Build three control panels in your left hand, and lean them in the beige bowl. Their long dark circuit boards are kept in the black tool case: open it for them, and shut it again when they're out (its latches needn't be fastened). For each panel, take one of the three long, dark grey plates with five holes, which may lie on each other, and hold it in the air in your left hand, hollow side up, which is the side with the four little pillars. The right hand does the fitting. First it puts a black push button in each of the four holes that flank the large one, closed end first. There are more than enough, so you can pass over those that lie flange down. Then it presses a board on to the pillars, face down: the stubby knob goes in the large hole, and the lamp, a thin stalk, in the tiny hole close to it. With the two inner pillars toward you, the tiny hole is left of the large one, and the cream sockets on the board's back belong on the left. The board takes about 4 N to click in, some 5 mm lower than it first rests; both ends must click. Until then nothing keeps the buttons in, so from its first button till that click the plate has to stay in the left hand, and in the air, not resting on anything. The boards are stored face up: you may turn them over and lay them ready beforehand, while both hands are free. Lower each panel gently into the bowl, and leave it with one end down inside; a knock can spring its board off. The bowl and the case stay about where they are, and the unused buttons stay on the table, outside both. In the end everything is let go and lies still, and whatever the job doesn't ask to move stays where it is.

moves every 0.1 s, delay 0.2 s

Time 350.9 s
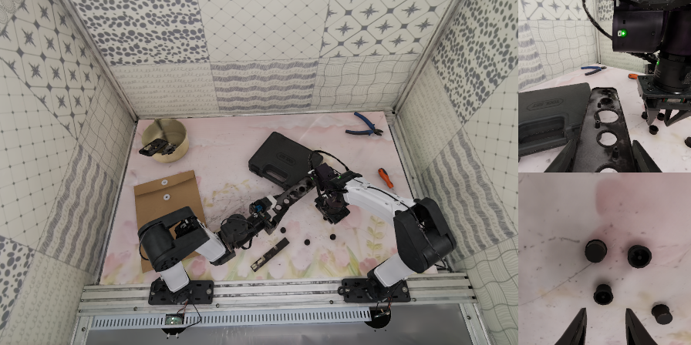C559 R555735343504600504557501418035 L514710346577506564564505423049

R501500504503500499500
R501500503503500499500
hold
hold
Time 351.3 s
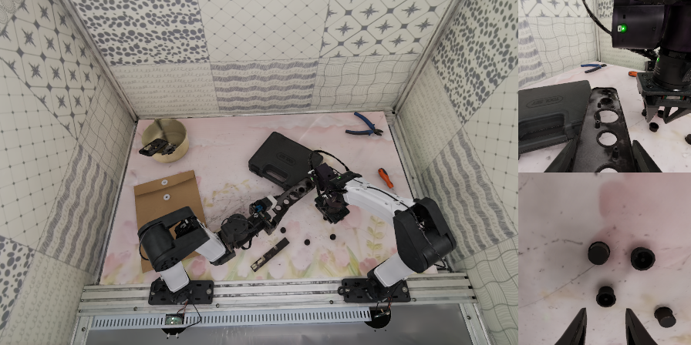C559 R555735344504600505557502418035 L513711346577507564564505423049

hold
hold
hold
hold
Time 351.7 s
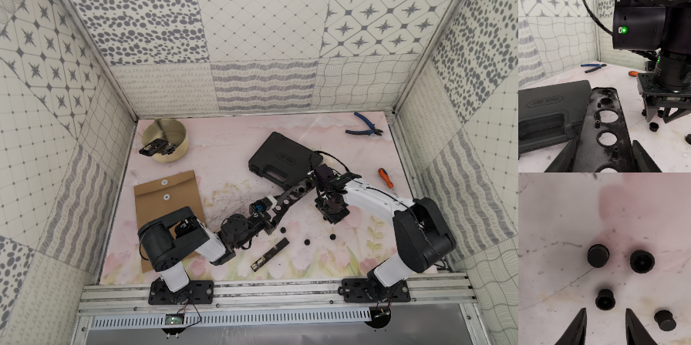C559 R555736344506600506557502418035 L513711346577507564564505423049

hold
hold
hold
hold
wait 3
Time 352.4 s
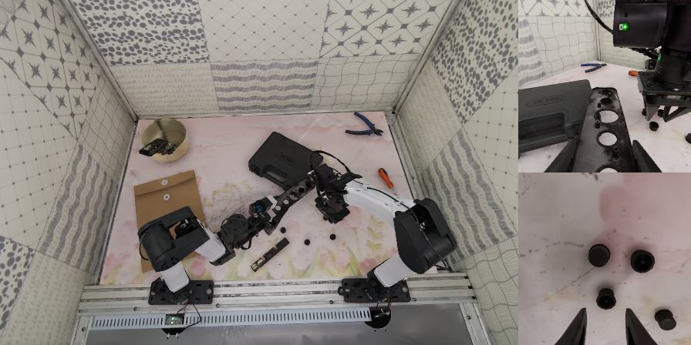C559 R555735344505600506557502418035 L513712346577508564564505423049

R499504500499500500500
R498508501498500499500
R498513501496500498500
R499518500494500497500
R500516500495501497500
R499510501497501498500
R499505502
R499504502
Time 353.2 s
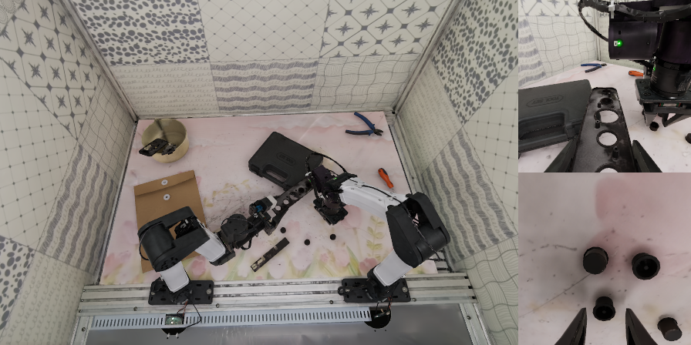C559 R555739344507600503557498418035 L513712346577508564564505423049

R499504502
R500505502
R500505502
R499504502
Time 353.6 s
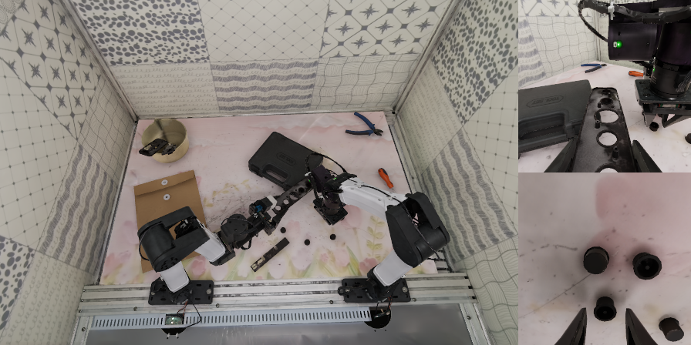C559 R555739344507600503556498417035 L513712346577507564564505423049

R499501502500500500495
R499499503501500501495
R499499503501500501492
R499499502501500501492
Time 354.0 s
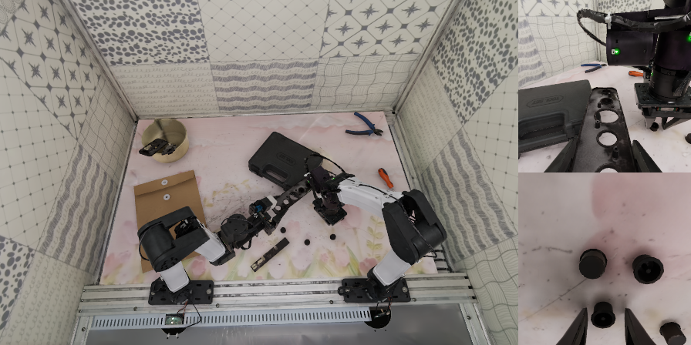C559 R555741344508600501556496417032 L513712346577507564564505423049

R500499501500500500492
R500499501500500500492
R500499500500500500492
R501500499499500500492
